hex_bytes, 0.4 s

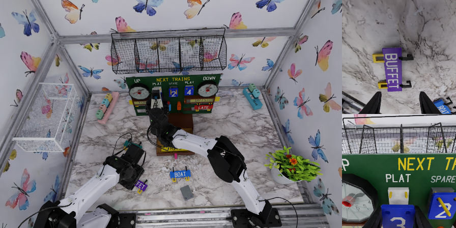R -78 685 577, -4 -1 100, 100 2 4, 43. L -179 878 253, 7 99 12, 53 -14 84, 50. Camera 945, -2 82 57, 100 2 0

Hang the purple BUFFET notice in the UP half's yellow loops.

800800800800800800A968008008007FE80C81278D
